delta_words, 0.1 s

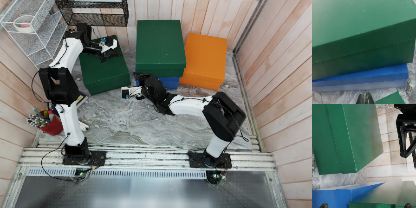R -101 679 511, -62 28 73, 7 -91 41, 78. L -185 636 649, 89 43 15, 0 33 -94, 0. Camera 860, 0 87 49, 100 0 0

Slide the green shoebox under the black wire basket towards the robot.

R left 21 up 3 away 6 tipaway 8 cw 6 open 1 L left 10 up 7 near 17 tipnear 2 ccw 1 tipleft 3
